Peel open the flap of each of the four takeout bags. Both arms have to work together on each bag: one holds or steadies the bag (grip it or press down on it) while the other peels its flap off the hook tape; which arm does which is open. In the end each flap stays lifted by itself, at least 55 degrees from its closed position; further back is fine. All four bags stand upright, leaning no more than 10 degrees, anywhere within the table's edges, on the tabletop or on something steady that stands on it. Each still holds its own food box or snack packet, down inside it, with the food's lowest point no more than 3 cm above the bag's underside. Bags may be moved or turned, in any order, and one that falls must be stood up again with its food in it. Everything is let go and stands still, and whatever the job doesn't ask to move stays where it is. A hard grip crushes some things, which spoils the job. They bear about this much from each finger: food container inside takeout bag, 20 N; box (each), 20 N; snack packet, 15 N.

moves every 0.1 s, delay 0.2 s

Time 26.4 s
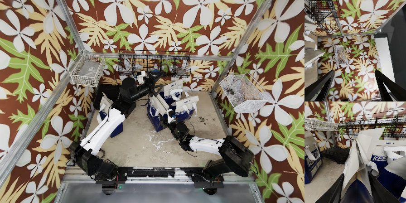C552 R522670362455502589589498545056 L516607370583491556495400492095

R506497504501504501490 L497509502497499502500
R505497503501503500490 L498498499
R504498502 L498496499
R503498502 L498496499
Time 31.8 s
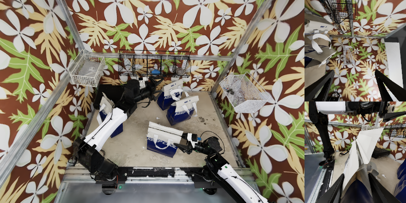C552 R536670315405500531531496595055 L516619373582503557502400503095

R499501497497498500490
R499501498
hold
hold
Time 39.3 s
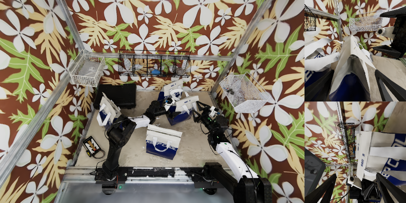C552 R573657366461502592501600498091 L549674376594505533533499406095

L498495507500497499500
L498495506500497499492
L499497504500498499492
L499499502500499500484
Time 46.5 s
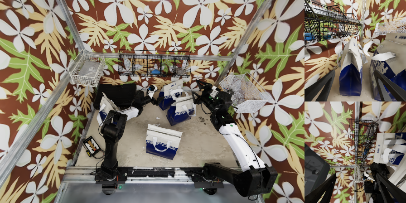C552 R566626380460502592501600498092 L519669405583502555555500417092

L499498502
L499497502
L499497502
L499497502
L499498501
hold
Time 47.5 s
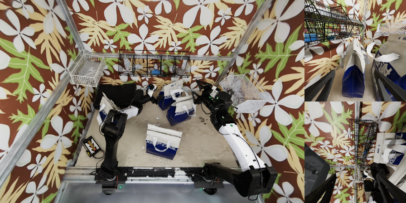C552 R566626380460502592501600498092 L518668407583501556556499417092

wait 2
L511506507
L522513515
L531515520
L535514519
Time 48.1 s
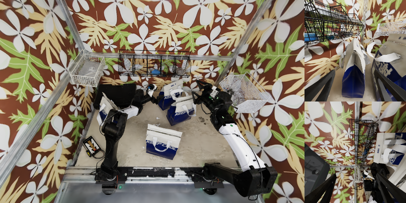C552 R566626380460502592501600498092 L519669409583501555555499417092

L525506510
L513499505
L503498501
L500498502
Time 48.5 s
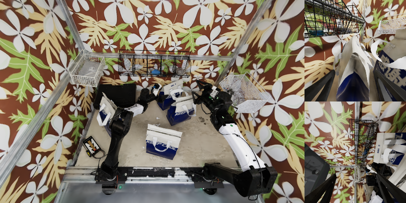C552 R566626380460502592501600498092 L528673414585502553553499415092

L500498501
L500498501
L501498501500498500492
L500498500500499500492
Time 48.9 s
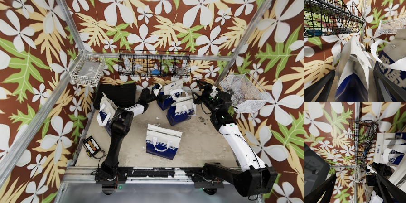C552 R566626380460502592501600498092 L529674414584502554554499416092

L500498500500500500484
L500497499500500500484
L500497499500500500484
L501497499501500500484
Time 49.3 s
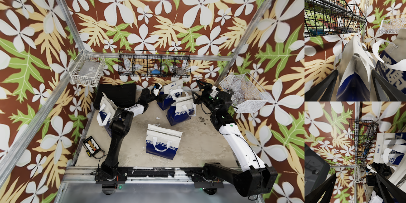C552 R566626380460502592501600498092 L528674415583502555555499417072

L500496499501500500484
L501496499501501500484
L501496499501501500492
L501496499501501500492
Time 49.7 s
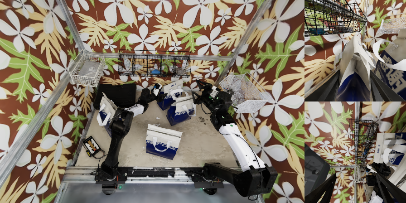C552 R566626380460502592501600498092 L528674415583503555555498417064

L500496499501500500492
L500496499
L500496499
L500496499
L500497499
L500496499
L500497499
L500497499
L500497499
L500497499
L500497499
L500497499
L500497499
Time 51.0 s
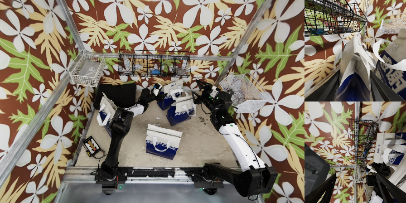C552 R566626380460502592501600498092 L528674415583503555555498417064

L500497499
L500498499
L500498500
hold
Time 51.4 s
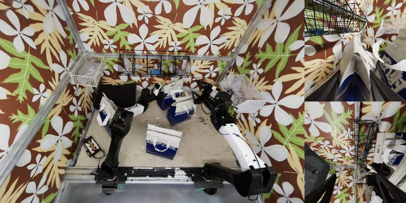C552 R566626380460502592501600498092 L528674414583503555555498417064

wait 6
R492500501500499500500 L500496500
R485499502500498500500 L500493500
R472499504499496500500 L499492498
R463500507499494500500 L497491497
R459504510497494500500 L495493494500499500490
R458508511496494500500 L494495493499498500490
R458507510497495500500 L491495490499496500490
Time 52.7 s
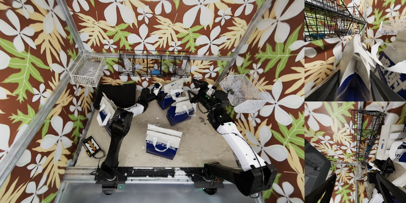C552 R555623380454500589500600500092 L528671414583502555555499417064

R458507509497495500500 L489496488500495500490
R458508509497495500500 L483496482500493500490
R458509510498495500500 L479494478500491500490
R458512511498495500500 L472493472501488500490
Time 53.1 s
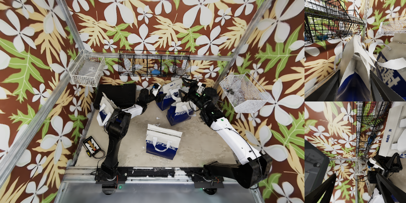C552 R543623381447501585500600499092 L525670410582503558558499418064

R457514511498495500500 L467491469502486499490
R458517512499494500500 L461493467502483499490
R459518512499494500500 L456496468502480499490
R461522513500493500500 L449498470501477500490
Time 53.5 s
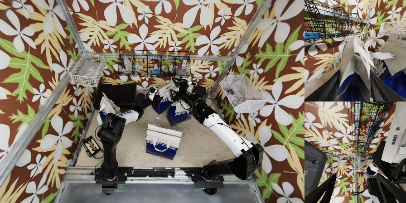C552 R529625383441503581501600497092 L516668399575504566566498425064

R461525513500493500500 L445500473501475500490
R464530512500493499500 L443500480501474500490
R465534510500492499500 L443502486501474500490
R469537508500492499500 L451507495500477500490
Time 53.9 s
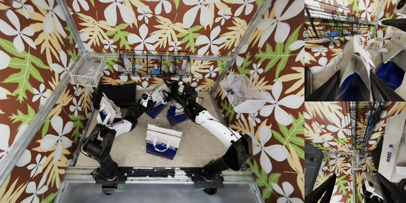C552 R518632386436504577502600496092 L501666386560503580580499440064

R471539506501491498500 L458512499499480500490
R475543503500492498500 L471519504499486501490
R478548500499492497500 L481523505498491501490
R482548496498494496500 L490522506499495500490
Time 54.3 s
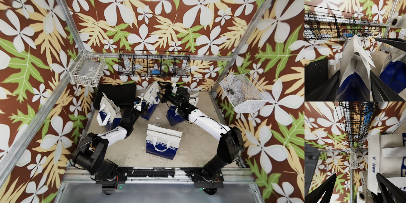C552 R510640389432504573502600497092 L488665381544501590590500456064

R484544494498495496500 L494521506499497500490
R487537493499496497500 L495523506498497501490
R489532494499496497500 L495524505497498501490
R492528496499497497500 L495520506497498501490
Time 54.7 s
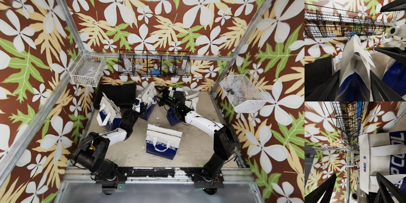C552 R507649389429506570503600495092 L486668381540500592592500460064

R493524497498497497500 L496518506497498501490
R493523498498497497500 L496517505497498501490
R493523498498497497500 L496517505497498501490
R493523498498497497500 L497518505496498502490
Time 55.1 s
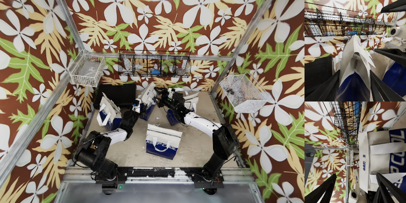C552 R506651388429505570503600496092 L485669381539499592592500461064

R494524498498498496500 L497519505496498502490
R495522498497498496500 L497517504496499502490
R496514498498499497500 L497511503
R498505499 L498504501
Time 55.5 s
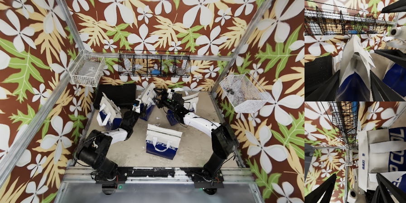C552 R505654388428506569504600495092 L485671382538501592592500462064

hold
hold
hold
hold
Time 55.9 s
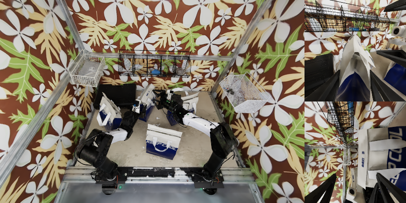C552 R504656388427508568506600495092 L484673382538503593593501462064

R491504511
R480507521
R471507531
R479500523
R485496516 L505499498
R487496510 L509499497500503500490
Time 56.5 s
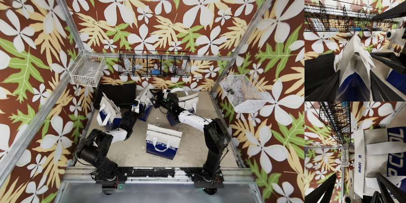C552 R498660394427509567507600494092 L482673383534503594594501465064

R486491508 L508499497500503500490
R487488505 L508499497500503500490
R489483501 L508499497500503499490
R491478499 L508499497500504499490
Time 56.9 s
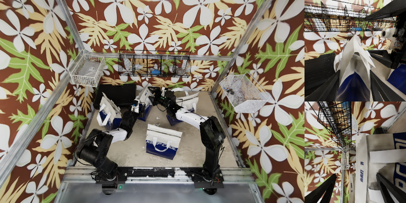C552 R496659398428509569507600494092 L481673384533503594594501467064

R492472499501498502500 L508499497500504500490
R492468498502498503500 L508499497500504500490
R491464497503498503500 L507499498500504500490
R491461497504498504500 L506499498500504500490
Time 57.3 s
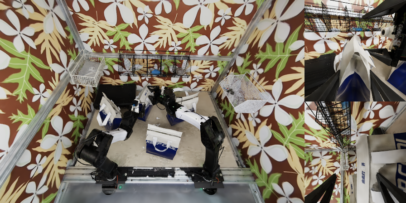C552 R495657399429513569509599491092 L482673383533502594594501467064

R490456497504498504500 L506500498500503500490
R490453497504498504500 L504500499
R490452496504498504500 L502502500
R490446497505498505500 L502504500
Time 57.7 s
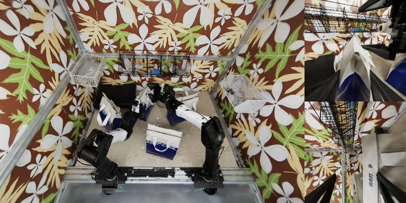C552 R495653399429514569510599490092 L483672383535501594594500465064

R492440496507498506500 L502508500497501502490
R493433495508498508500 L501511499496501502490
R496425492509498509500 L501514499495501503490
R496428492511498510500 L501516499494501503490
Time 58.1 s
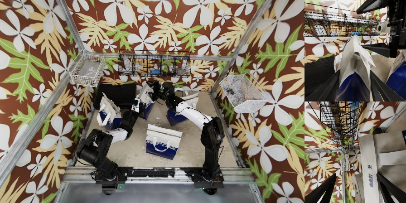C552 R494649400430521568515598484092 L483669383535496593594500465064

R498419492513498511500 L500518500494501503490
R497423492514498512500 L500519500493501503490
R496425492515498513500 L500518500494500503490
R497443493512498511500 L492506503499496501490
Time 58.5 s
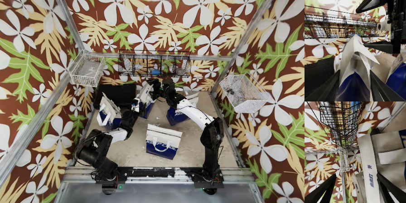C552 R495644400430524568517597482092 L484670383538498592593500462064

R501467494506499507500 L484496508502491499490
R503474496504500505500 L483496508501491498490
R504474496504500505500 L484496507501491498490
R504475496503500505500 L485496507501492498490
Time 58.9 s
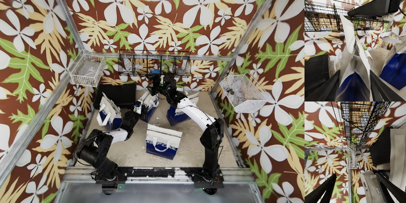C552 R492634399428514568510599491092 L488674381544504590590501456064

R504477496503500504500 L487496506502493498490
R503482496502500503500 L488496505502493499490
R503487497 L490496504502494500490
R502494499 L491496503502495500490
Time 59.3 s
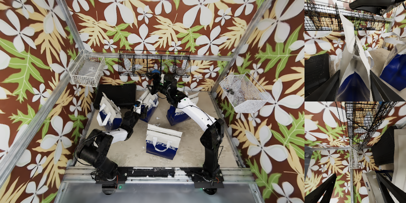C552 R493629398427510568507600493092 L487674381542504591591499458064

L494496502502497501490
R500505501 L497496501
R500505501 L499496500
R500505501 L501496500
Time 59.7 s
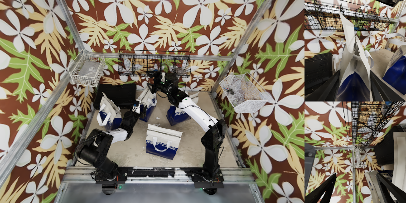C552 R493626398427508568506600495092 L485674382538504593593499462064

R500505501 L502496499
R500505501 L502496499
R500505501 L502496499
R500505501 L502496499
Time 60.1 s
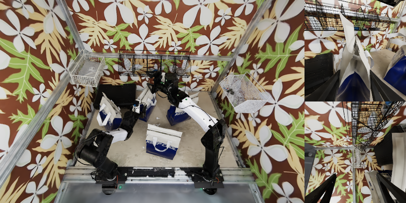C552 R493626398427508568506600495092 L484674383537503593593500463064

R500505501 L502497499
R500505501 L502497499
R500505501 L502497499
R499505501 L502497499
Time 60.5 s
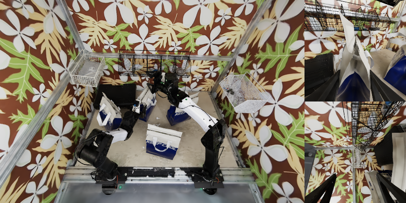C552 R493626398427508568506600495092 L484674383537503593593500463064

R499505501 L502497499501501499526
R499504501 L502497499501501499526
R500504501 L501497499501501499518
R499503501 L501497500
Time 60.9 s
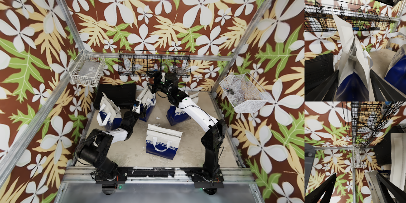C552 R493627398427508568506600495092 L484674383537503593593502463079

R499503500 L501497500
R499503501 L501497500
R514502487 L497494491
R529502474 L493489481
R538497464 L489487470
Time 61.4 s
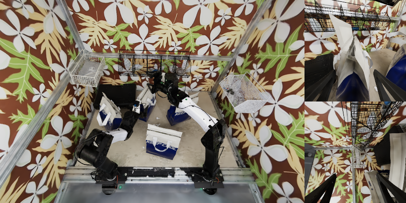C552 R493628398427509568506600494092 L484674382537503593593502463089

R541476463506500504500 L487489466
R529466477509500506500 L490496472
R515473489508500505500 L493503480495500500500
R503485499505500503500 L498508490494500501500
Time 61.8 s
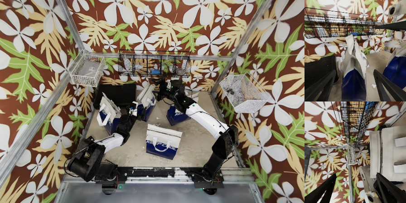C552 R505631386427513567509599490092 L480666372537497593593502463089

R500496501 L500512496494500501500
R500497502 L502514499494500501500
R500497502 L502512499495500500500
R500498501 L502511499496501500500
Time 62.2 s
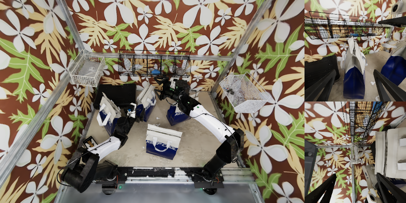C552 R505628385427510567507600493092 L479665370537498593593502463089

R500498501 L501509499496500500500
L501508500497500500500
L502505500
L501503500
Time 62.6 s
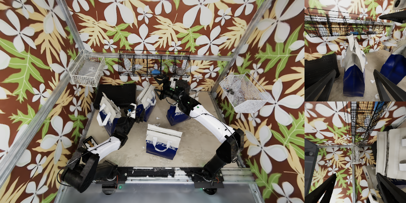C552 R505627385427508567506600494092 L479667370537501593593501463089

R500502501 L501503500
R501502501 L500502500
R500502501
R500502501
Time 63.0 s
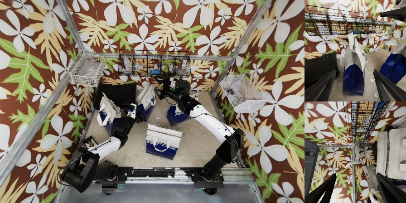C552 R505627385427508568506600495092 L479668370537502593593501463089

hold
hold
hold
hold
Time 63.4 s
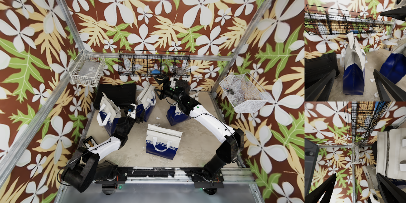C552 R505627385427508567506600495092 L479668370537502593593501463089

hold
hold
hold
hold
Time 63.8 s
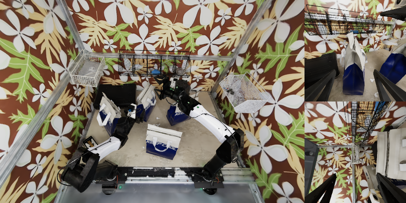C552 R505627385427508568506600495092 L479668370537502593593501463089

hold
hold
hold
hold
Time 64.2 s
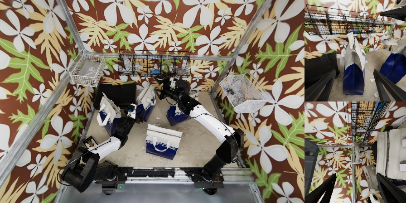C552 R505627385427508568506600495092 L479668370537502593593501463089

done
